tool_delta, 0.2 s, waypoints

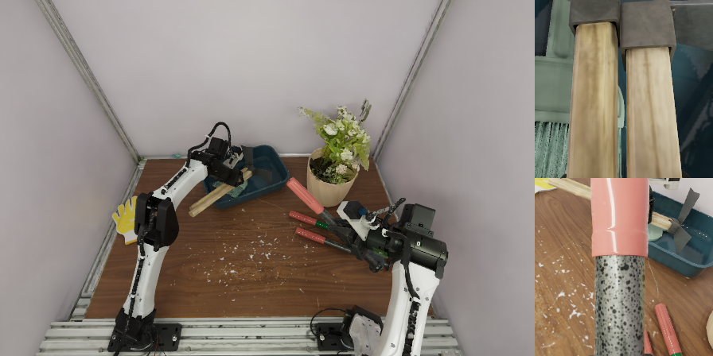R 166 578 328, -71 40 58, 58 -13 80, 22. L -137 791 663, 37 85 37, 86 -16 -49, 50. Camera 883, -1 76 65, 100 1 0

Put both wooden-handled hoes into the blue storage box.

R500500500500500500478 L513473518516509503461
